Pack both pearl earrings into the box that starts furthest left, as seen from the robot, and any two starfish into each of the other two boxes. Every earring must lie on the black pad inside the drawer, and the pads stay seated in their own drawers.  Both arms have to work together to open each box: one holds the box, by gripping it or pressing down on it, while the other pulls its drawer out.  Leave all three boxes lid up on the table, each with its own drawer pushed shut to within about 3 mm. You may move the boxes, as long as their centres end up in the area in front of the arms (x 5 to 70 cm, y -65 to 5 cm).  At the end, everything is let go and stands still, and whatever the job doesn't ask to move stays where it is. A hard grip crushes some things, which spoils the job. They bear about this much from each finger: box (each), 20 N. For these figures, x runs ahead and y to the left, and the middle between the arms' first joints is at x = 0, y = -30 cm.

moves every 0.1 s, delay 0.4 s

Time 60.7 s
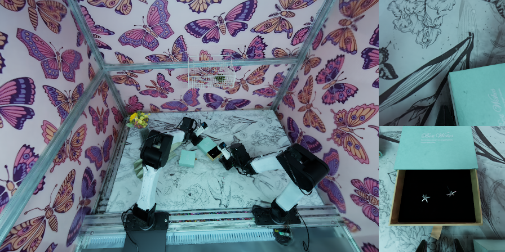C549 R541713369455571554578501563030 L517715407560573532551496414000

R492498508 L505499495
R493497507 L506500492500501500500
R495496504 L505499494
R496496503 L503496498
R496496503 L503494501
R496495503 L503493501
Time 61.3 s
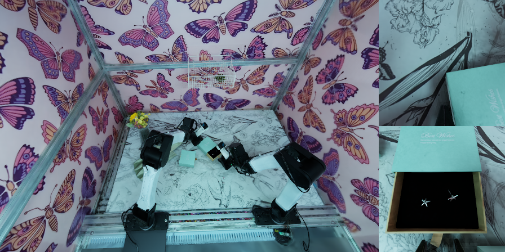C549 R540714371455571554578502563030 L517716406560574531550495414000

R494497506 L503493501
R493499508499501499500 L503493501
R488502515 L503493501
R484503521 L502493502
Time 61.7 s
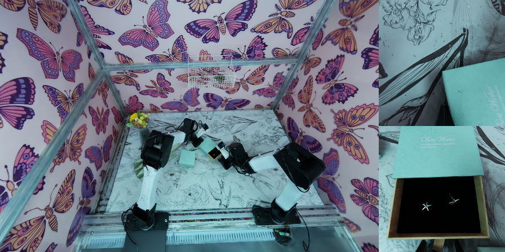C549 R539713371455571554577501563030 L518717405560574530550495413000

R482504524497501499500 L502494502
R482504524497501499500 L501495502
R485502520498501500500 L500497502
R487500515499501501500 L499498501
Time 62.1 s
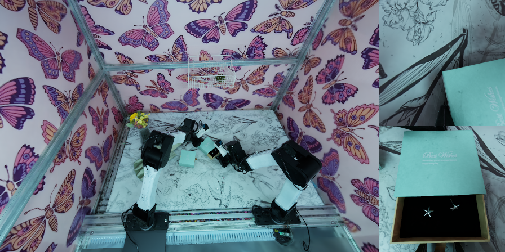C549 R535713376455571554577500564030 L518717405560574531550495414000

R492499509
R493496507 L501502497
R498493502502501502500 L495506498496502500500
R502492497503500503500 L490509500494503501500
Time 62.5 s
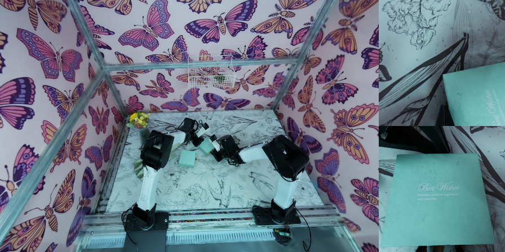C549 R530714383456573553577501563030 L518715406560573533551498414000

R505493493502500503500 L490494506496502500500
R507494490 L492479512499501499500
R505492493 L494481512
R503492497 L495487509
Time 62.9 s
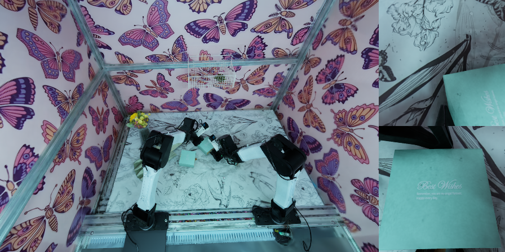C549 R530714383456573553577501563030 L517714406560573533551497414000

R502492500 L496493505
R502492500 L497494505
R502492500 L497493507
R502492500 L497493507
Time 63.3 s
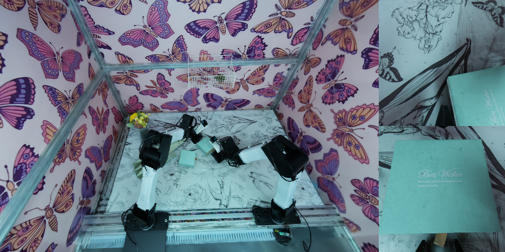C549 R532715381456573553577501563030 L516711408561573531550494414000

R501492500 L497496505
R499494500 L498499502
R499497500
hold
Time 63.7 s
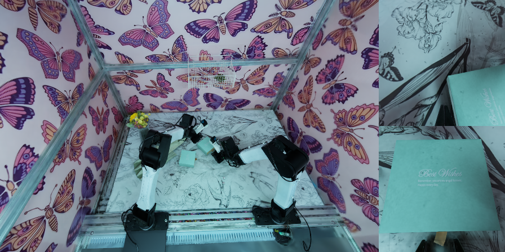C549 R532714381456572553577501563030 L516710409561573531550495414000

hold
hold
hold
hold
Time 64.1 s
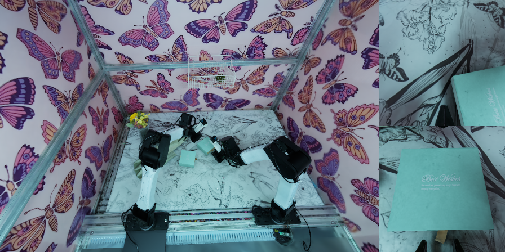C549 R531713381455571554577501564030 L515709409561573531550496414000

L498494499501497499500
R501501499499501499500 L495488498501494499500
R502496496498500498500 L484479490503484497514
R504492493496500497500 L474474484505475495510
R499477487494495495500 L464477474506467494521
R493464483493489495500 L459477474507462493512
R475463480495478496494 L456484470507460494514
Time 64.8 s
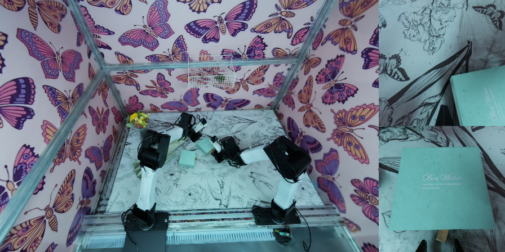C549 R532712380455571553577501564030 L513705406560572536555496417007

R461470476497468498494 L455488468507460494507
R452495470498461497500 L453495466507461495500
R449513468499459497500 L452501464506461496500
R452529470499461496500 L462506474508468496500
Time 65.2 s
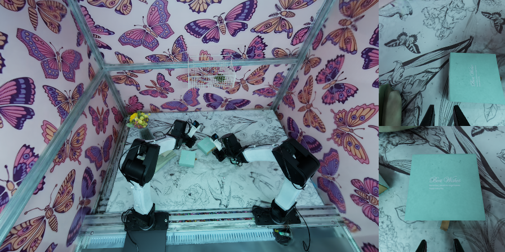C549 R528700379450572548571502570027 L500698392548568556578496438027

R456536472500463496500 L472509483509474495500
R469531481499475497500 L483522490504486499500
R479524490498486497500 L491531490498495502500
R488514496499493498500 L495523495498498502500
